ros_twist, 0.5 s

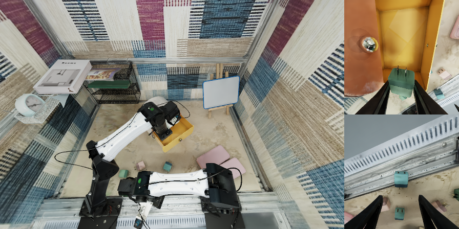R 24 37 90, -8 1 -100, 36 93 -1, 73. L 307 -17 205, 24 -5 -97, -79 -59 -17, 43. Camera -42 -62 800, 63 -1 -78, -3 -100 -1

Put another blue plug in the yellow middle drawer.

right_twist: {linear: {x: 0.002, y: 0.005, z: -0.016}, angular: {x: 0.03, y: 0.00, z: -0.04}}
right_gripper: {position: 0.074}
left_twist: {linear: {x: 0.023, y: -0.022, z: -0.093}, angular: {x: -0.11, y: 0.03, z: 0.02}}
left_gripper: {position: 0.029}
